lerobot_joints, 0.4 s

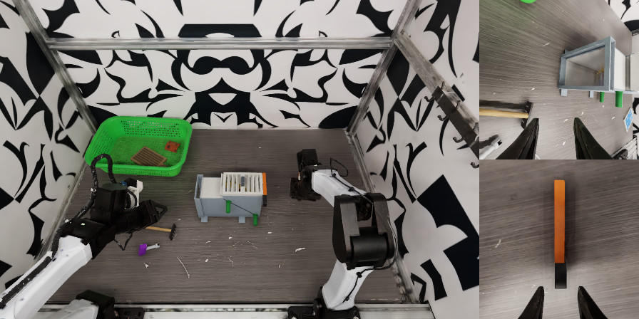R joints 4 103 67 -35 5 12, 390 -290 46, 32 -6 -95, -15 -99 2, 31. L joints -14 60 37 -22 19 -37, 274 176 136, 55 -48 -69, 7 -79 61, 34. Camera -108 -57 884, 62 -1 -79, -1 -100 1
{"right_j1.pos": 4.0, "right_j2.pos": 103.3, "right_j3.pos": 66.6, "right_j4.pos": -34.7, "right_j5.pos": 4.9, "right_j6.pos": 11.5, "right_grip.pos": 34, "left_j1.pos": -14.3, "left_j2.pos": 59.6, "left_j3.pos": 37.1, "left_j4.pos": -22.4, "left_j5.pos": 18.7, "left_j6.pos": -37.1, "left_grip.pos": 38}

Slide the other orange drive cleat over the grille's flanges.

{"right_j1.pos": 4.2, "right_j2.pos": 105.9, "right_j3.pos": 65.4, "right_j4.pos": -30.2, "right_j5.pos": 5.7, "right_j6.pos": 11.1, "right_grip.pos": 35, "left_j1.pos": -14.3, "left_j2.pos": 59.6, "left_j3.pos": 37.1, "left_j4.pos": -22.4, "left_j5.pos": 18.7, "left_j6.pos": -37.1, "left_grip.pos": 38}
